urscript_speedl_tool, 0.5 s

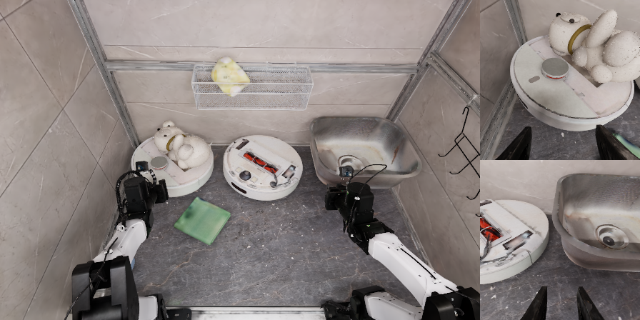R 333 733 503, -1 42 91, 100 -4 3, 30. L -297 753 525, -9 48 87, 99 -5 13, 66. Camera 926, 1 76 65, 100 -1 0

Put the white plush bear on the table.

speedl(in_tool([0.048, -0.009, -0.036, 0.22, -0.37, -0.07]), a=5) # right
rq_move(174) # right
speedl(in_tool([0.110, 0.033, 0.088, -0.41, -0.17, 0.34]), a=5) # left
rq_move(76) # left
